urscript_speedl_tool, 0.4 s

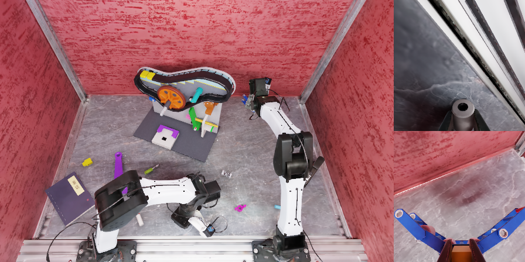R 309 830 730, 28 71 64, 92 -1 -39, 18. L -24 938 229, -15 97 -21, -57 -25 -78, 22. Camera 962, 2 82 57, 100 -3 0

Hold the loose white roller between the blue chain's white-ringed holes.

speedl(in_tool([0.027, 0.036, -0.067, 0.08, -0.02, -0.09]), a=5) # right
rq_move(255) # right
speedl(in_tool([0.001, 0.017, -0.073, -0.01, 0.00, 0.00]), a=5) # left
rq_move(255) # left
